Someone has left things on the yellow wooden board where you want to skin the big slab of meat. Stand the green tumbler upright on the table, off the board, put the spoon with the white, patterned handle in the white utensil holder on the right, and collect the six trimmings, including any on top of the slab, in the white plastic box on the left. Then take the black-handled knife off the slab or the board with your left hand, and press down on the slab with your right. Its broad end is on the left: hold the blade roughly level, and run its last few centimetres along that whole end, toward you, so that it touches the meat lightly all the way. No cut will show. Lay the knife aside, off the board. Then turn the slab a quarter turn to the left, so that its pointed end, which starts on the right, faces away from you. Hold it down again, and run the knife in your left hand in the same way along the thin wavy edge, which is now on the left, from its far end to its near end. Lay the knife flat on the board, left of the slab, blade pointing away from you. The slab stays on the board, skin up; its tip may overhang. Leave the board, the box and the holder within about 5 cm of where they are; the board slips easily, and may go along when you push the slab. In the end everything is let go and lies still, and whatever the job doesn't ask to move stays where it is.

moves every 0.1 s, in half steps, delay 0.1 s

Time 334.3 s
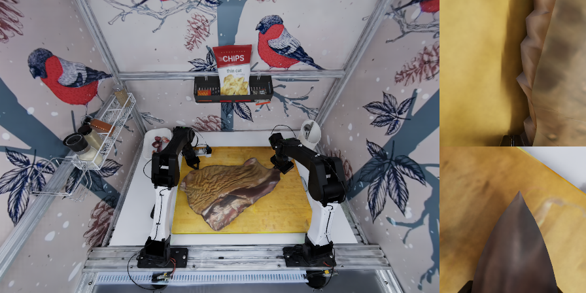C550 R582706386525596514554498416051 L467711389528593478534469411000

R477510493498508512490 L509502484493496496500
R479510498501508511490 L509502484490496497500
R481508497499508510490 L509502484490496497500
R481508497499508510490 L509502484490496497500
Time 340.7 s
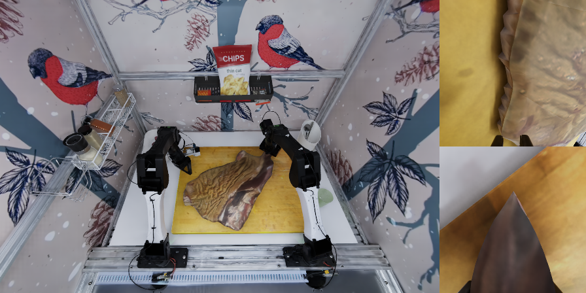C550 R571706414519595523580499439051 L459698373542586471562450439014

R440444640567468486490 L381502486542448538518
R433444639567468489490 L379494498550446540511
R425442636569468490490 L380490503559446542516
R419440633569468493490 L378492499562446542510
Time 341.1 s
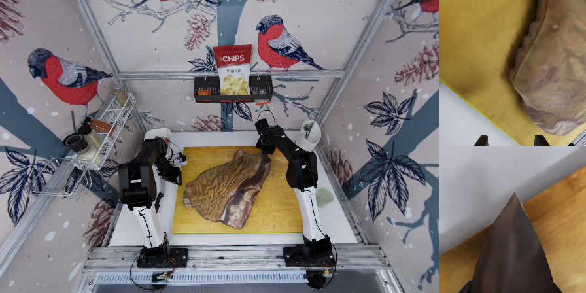C550 R566705419523591534586498448051 L444700357535592485583462459038

R415438629568468494490 L377494494562448542509
R410438626568468497490 L376492492559448542500
R407438620565468500490 L388488500556454539500
R401436618563466503490 L395486503550458537500
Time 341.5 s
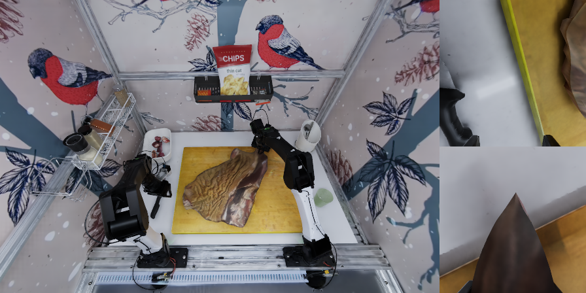C550 R560704425523586545591498458050 L431702343525597505595477479047

R398436612561466505490 L410486511543468533500
R393432609563466506490 L422486512535474530500
R387432603562464507490 L436482527531484526500
R382432600560464509490 L445480540529490524500
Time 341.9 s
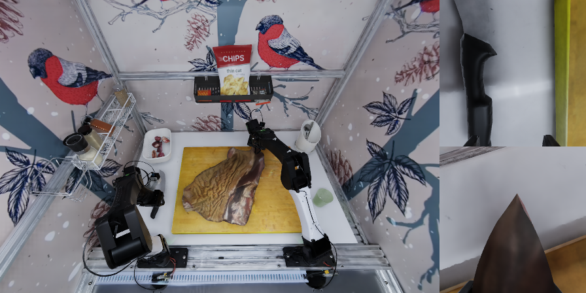C550 R554704429520583552594498466050 L426703336519597514598482491047

R379432594560464509490 L450478550528494523500
R374432590559462511490 L452478551528494523500
R370432584558462512490 L452478551526494522500
R366432578557462514490 L453476549525496523500
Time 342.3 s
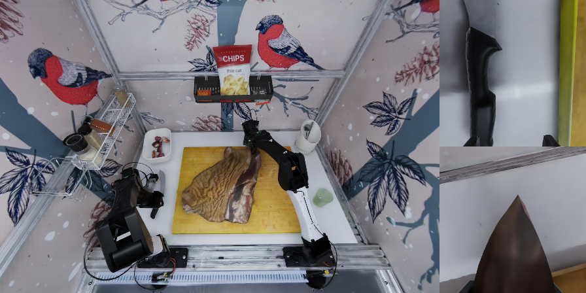C550 R546703434516577561597499477050 L424703336517597516598484492047

R364432571555460515490 L456478546524496521500
R361434566552460515490 L465480541520498517500
R358434561551458517490 L472484536517498511500
R354436555550458518490 L483488530512500507500
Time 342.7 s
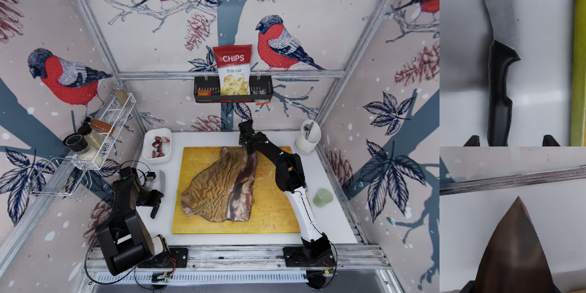C550 R539702437510573568599499487049 L420701340510597523599491493047

R352438548550456518490 L489492519509500505500
R350438541547456519490 L497498510
R347440536547454519490
R344442531546454520490
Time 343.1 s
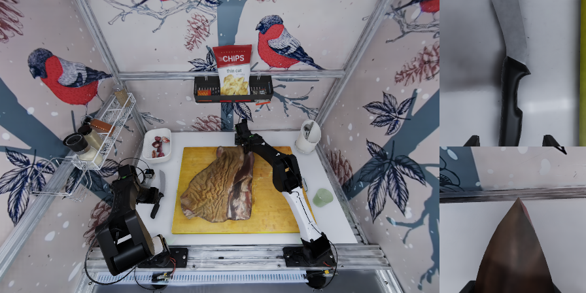C550 R531702440503568574600499497049 L419700342508596527600494493047

R342444524544452519490
R338446518543452520490 L503502497
R336446511543452520490 L503502497
R336450506540450521490
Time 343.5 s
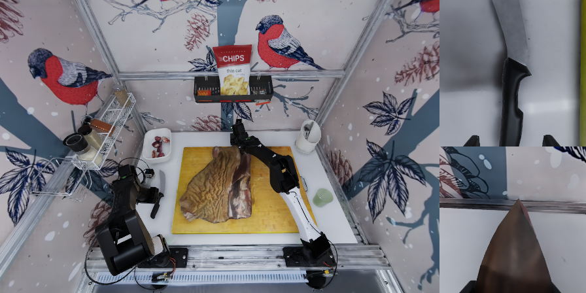C550 R524702442496563578600499505048 L419700342508596527600494493047

R340452501539452519490
R342452495536454520490 L503502497
R370458496531462519490
R398464497526472516490
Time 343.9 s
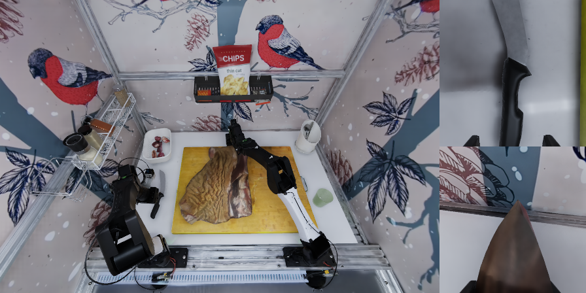C550 R516701443488558581599500514048 L419700342508596527600494493047

R477486512519502505490
R545506525514530496490
R542506525514528496490
R536504522515526497490
R536504522515526497490
R534504521515526497490
R534504521515526497490
R534504521515526497490
R534504521514526496490
R534502521514526496490
R534504521514526496490
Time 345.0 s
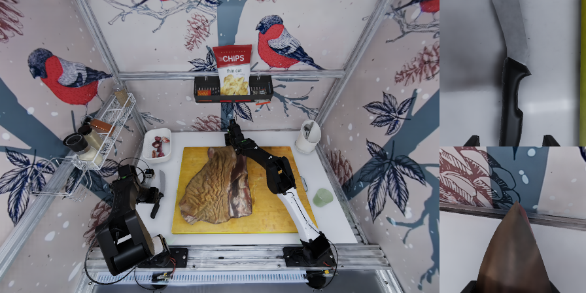C550 R515701443487557581599500515047 L419700342508596526600494493047

R534504521514524496490
R534502521514524496490
R534504521514524496490
R534504521514524496490
R534504521514524496490
R534502521514524496539 L500518506
R533502520514524496539 L498538512
R532502514511518491526 L497562519
R524502499503506484500 L494576529502502501500
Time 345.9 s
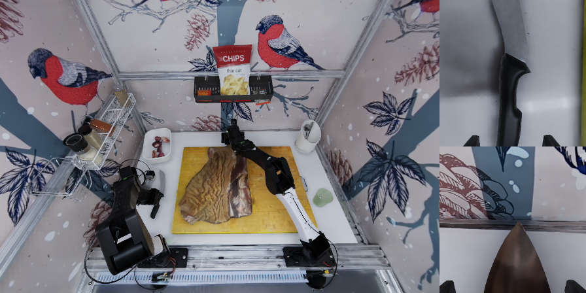C550 R516700446493551586600505505084 L419704341509597525600493493047

R517490483497498482500 L493568533
R511476468494494482500 L493554536509500505500
R509460445491492482500 L490540536510498506500
R511446431489492483500 L491536532509498505500
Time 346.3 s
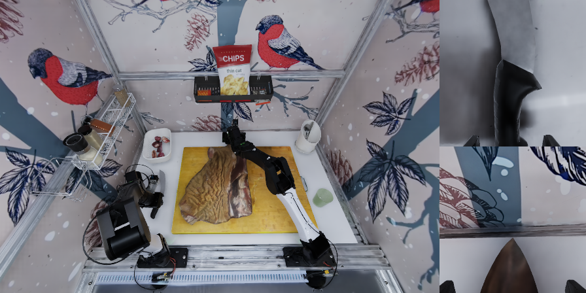C550 R519699446498548588600505500084 L420715342510597523599491492047

R502428410484496484500 L491528526507498504500
R491412399482500487500 L492522519506498502500
R487398385481504489500 L494522513
R491386377481506492500 L498522509
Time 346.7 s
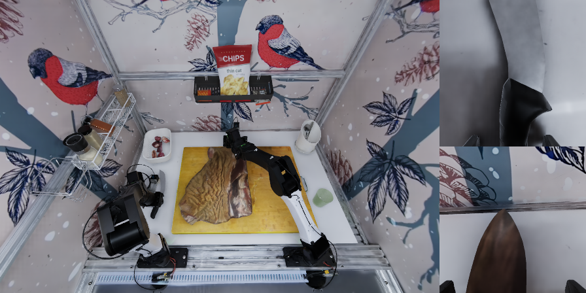C550 R518697431503557582600502495084 L419717345508596526599493492047

R498384365473504498483 L498520506500498500460
R504386355463500503483 L499516504499498502460
R506400340455498507472 L503516500496500499473
R504412328448494512481 L503516497496500499477
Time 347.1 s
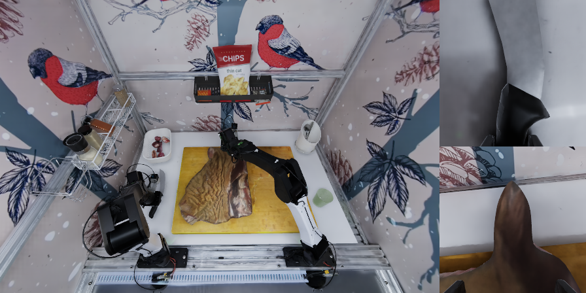C550 R515685412505569572599506488059 L418717346507596528600494492024

R496426327445490516480 L503510497496500499477
R494432330443486518489 L503502497496500499477
R496436340441486521488 L503504497
R497440346439484522493 L503504497
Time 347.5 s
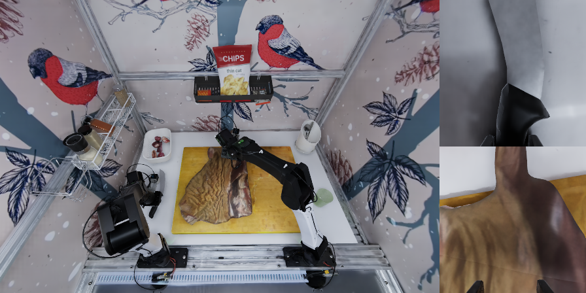C550 R513682393499584555598511485038 L418717346507596528600494492024

R497444354442484522492 L503504497
R499446358445482522495 L503504497
R499444374455480520495 L503504497
R499440389463480519500 L503504497
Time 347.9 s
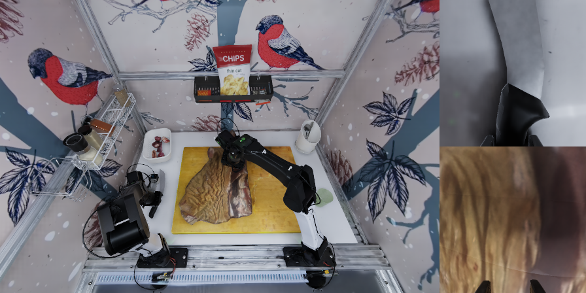C550 R511682374490596527596516479028 L418717346508596528600494492024

R502438420477480515500 L503504497
R505440441488480511500 L503504497
R508442457495480509500 L503504497
R508442465499480507500 L501504496
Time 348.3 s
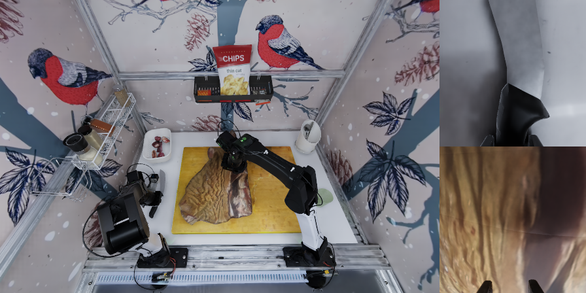C550 R510681368486597518596518476027 L418717346508596527600494492024

R510442466500480506500 L501504496
R511444468500480506500 L500504497
R509448474502480504500 L500504497
R505460481503482503500 L500504497
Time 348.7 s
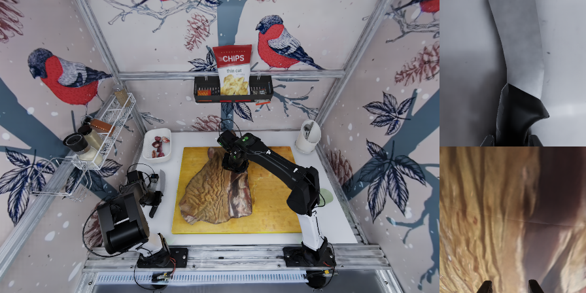C550 R511676365483597517596520479027 L419717346508596527600494492024

R503482490502486501500 L501504496
R500496497501490498500 L500504497
L500504497
R499500504 L500504497
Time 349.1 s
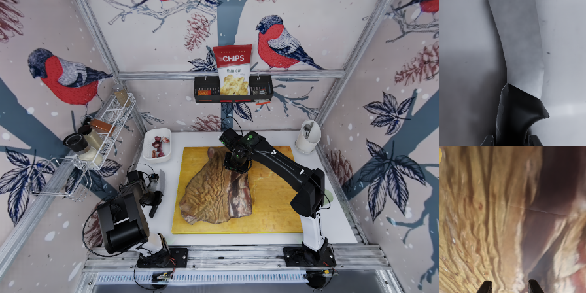C550 R512674363482597516597520485027 L419717346508596527600494492024

R498500506 L500504497
R498500506 L501504496
R498500506 L500502497
R499502504 L500502497
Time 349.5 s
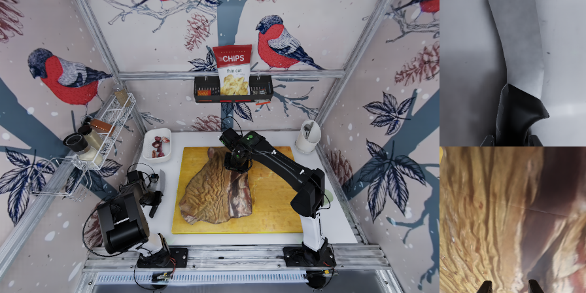C550 R512674364482597516597520486027 L419717346508596527600494492024

R499502504 L500502497
R499504504 L500502497
R499504504 L500502497
R500504503 L500502497
R500504503 L500502497
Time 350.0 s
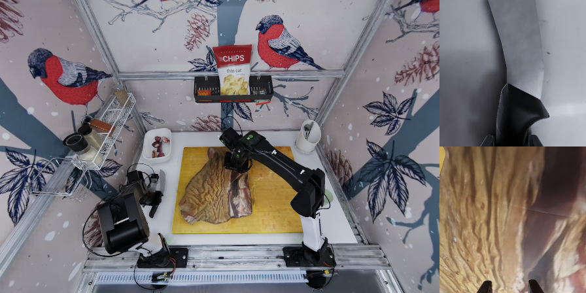C550 R511673364482597517597521486027 L419717346508596527599494492024

R500506503 L511488478493502496490
R500506503 L521472460485506493490
R511520491488502490500 L526440454484508491490
R519538477477504481500 L526408454487512494490
R523554472468504470500 L519378477498514499490
R526566467461504465500 L513360497507514504490
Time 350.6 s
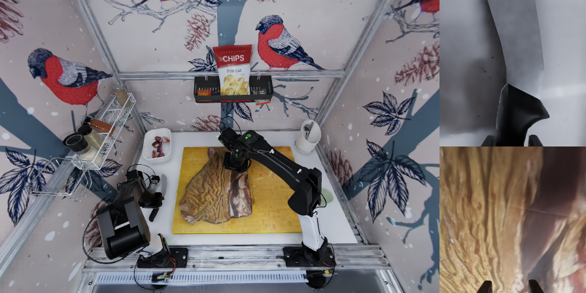C550 R512676363487599511598515484027 L423709339514598515599488491024

R509558484468502473500 L518376531508522506490
R495548496477502481500 L527398554505530507490
R498532493485500490500 L548432582498540506490
R509522484490500494500 L557456600493544505490
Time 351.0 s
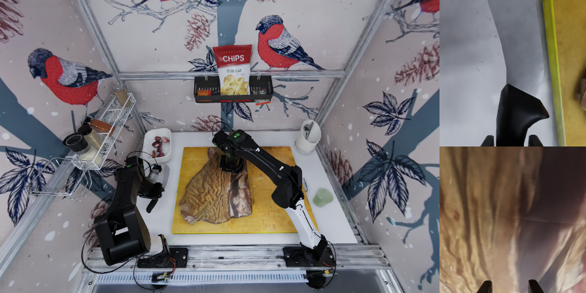C550 R510684366496600503598505482027 L427694345513598514597490479024

R516518474488500493500 L568464612489552504490
R514516478486500491500 L571462615486558501490
R503506487494500498500 L573456619487560500490
R499510492 L574454617487560500490
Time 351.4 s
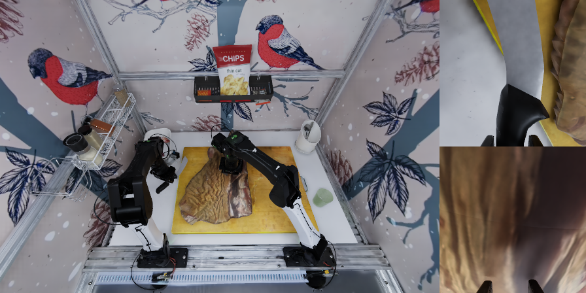C550 R511687365499600500598501481027 L441692367514599497586486451024

R501520490 L570456616497554500490
R502524488494500498500 L565460612506548500490
R502530488494500498500 L554468595517540499490
R504530485493500496500 L544472584524534497490
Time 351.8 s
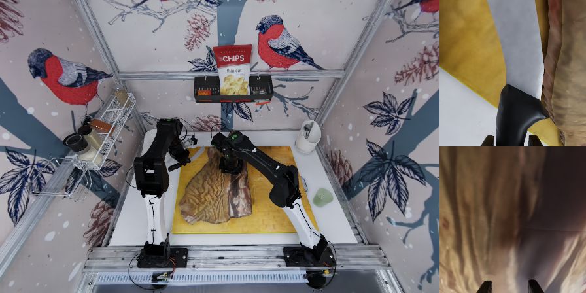C550 R511690365499600499598500481027 L454690389512599495571487430024

R504520485 L527490546515522497490
R510524482493500496500 L518504525507510498490
R510524482491500495500 L505502509504504498490
R509524484491500495500 L501494511507502498490
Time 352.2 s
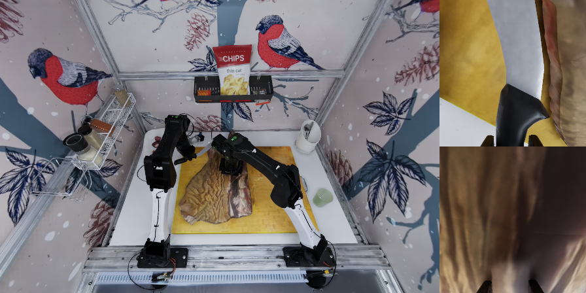C550 R511690365498600500598502481027 L458692393512599495565489425024

R509524484490500494500 L498484512508502496490
R509524484490500494500 L498480512510502498490
R509524484490500494500 L500480513510502498490
R509524484491500495500 L498480514511502496490
R509522484491500495500 L500480513510502498490
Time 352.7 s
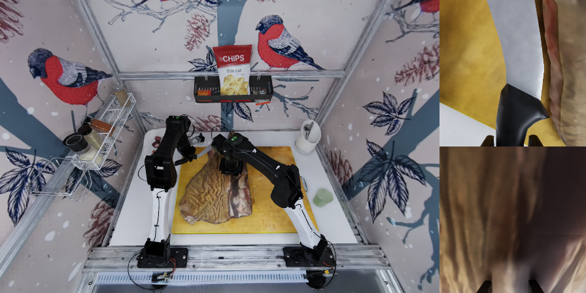C550 R511690365498600500598502481027 L458693393512599494565488425024

R509522484490500494500 L499480510508502496490
R509522484490500494500 L501482511508502496490
R509522484490500494500 L501484508507502498490
R509522484490500494500 L503486505505500497490
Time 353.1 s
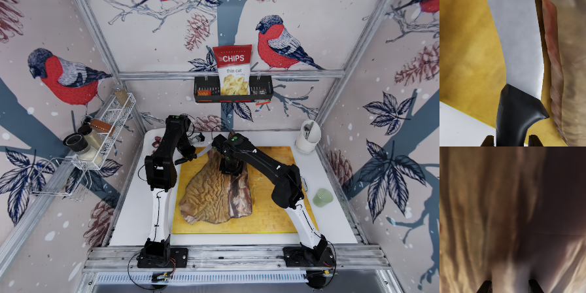C550 R511690365498600500598502481027 L458692394512599496564489424024

R509522484490500494500 L503490503
R509522484490500494500 L502490501
R509522484490500494500 L503490500
R509522484490500494500 L503490500
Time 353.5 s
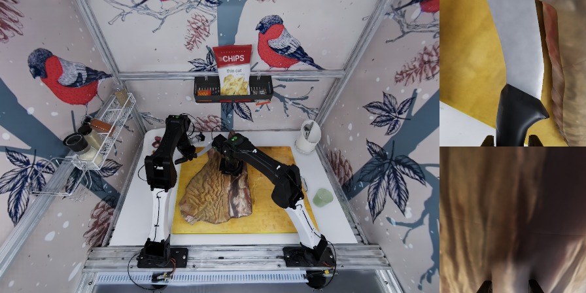C550 R511690365498600500598502481027 L458692395512599497564490424024

R509522484490500494500 L501492498
R507522482490500494500 L500496497
R509522484490500494500
R509522484490500494500
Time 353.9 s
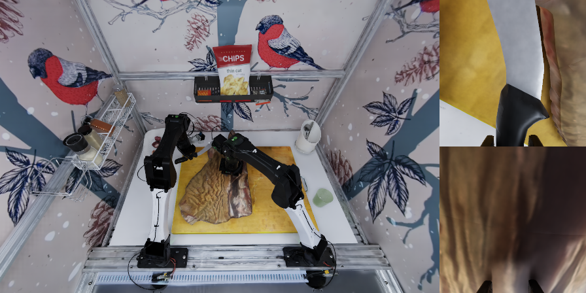C550 R511690365498600500598502481027 L458690395513599498564490423024

R509522484490500494500 L498504499
R509522484490500494500 L498506499
R509522484490500494500 L498506499
R509522484490500494500 L498506499
R507522482490500494500 L498506499
R509522484490500494500 L498504499
R509522484490500494500
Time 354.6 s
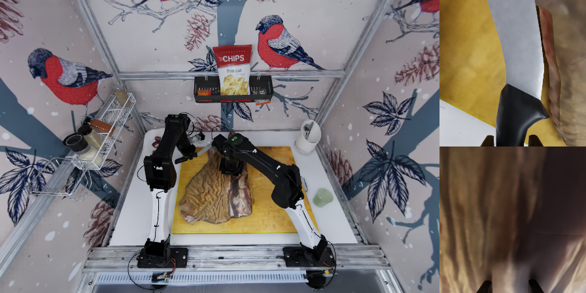C550 R511690365498600500598502481027 L458690394513599498564490424024

R509522484490500494500
R507524485490500494500 L497506495496500502490
R506526487490500494500 L496510489495502503490
R505528491490500494500 L494514482492502504490
R504530493490500494500 L492516478491502505490
R504530493490500494500 L492510478493502505490
R504530493490500494500 L492504478496502505490
